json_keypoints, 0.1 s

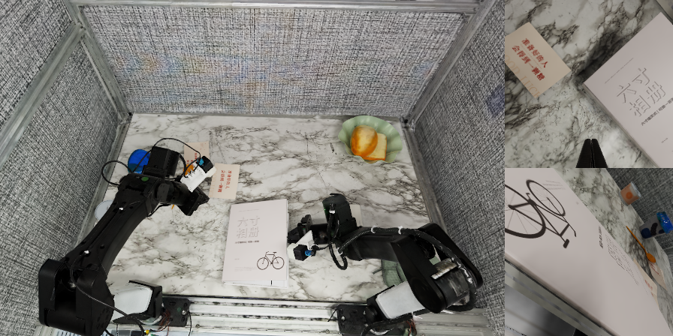R 204 -55 71, 3 91 -42, 69 29 67, 0. L 274 175 165, 31 -52 -80, -70 -69 18, 0. Camera -132 24 933, 56 2 -83, 4 -100 0
{"right": {"points": [199.9, -163.6, 121.5, 197.0, -57.7, 64.1, 210.8, -52.0, 77.4]}, "left": {"points": [237.2, 237.0, 260.6, 266.9, 167.8, 166.6, 280.8, 181.7, 162.9]}}

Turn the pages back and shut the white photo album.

{"right": {"points": [199.4, -167.1, 108.7, 194.0, -62.0, 50.2, 208.0, -55.9, 63.2]}, "left": {"points": [268.3, 242.8, 261.7, 315.3, 188.8, 164.9, 327.0, 205.0, 163.6]}}
